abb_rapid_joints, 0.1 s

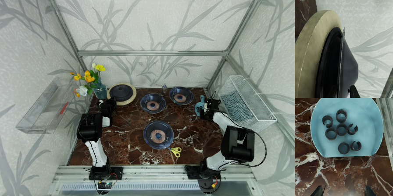R joints -12 92 56 -23 7 -5, 370 -403 81, 47 -22 -85, -20 -97 14, 55. L joints 5 112 46 60 6 -89, 510 316 131, 99 -6 -12, 12 0 99, 18. Camera -116 47 890, 64 0 -77, 0 -100 0
T_ROB_R: MoveAbsJ [-12.0,91.6,56.0,-23.4,6.7,-4.7], vmax, fine, tool0;
T_ROB_R: g_MoveTo 54.5;
T_ROB_L: MoveAbsJ [4.7,112.3,46.0,59.6,5.5,-89.1], vmax, fine, tool0;
T_ROB_L: g_MoveTo 17.7;

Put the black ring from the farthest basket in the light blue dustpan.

T_ROB_R: g_MoveTo 55.3;
T_ROB_L: MoveAbsJ [4.8,111.7,46.4,56.2,5.6,-88.6], vmax, fine, tool0;
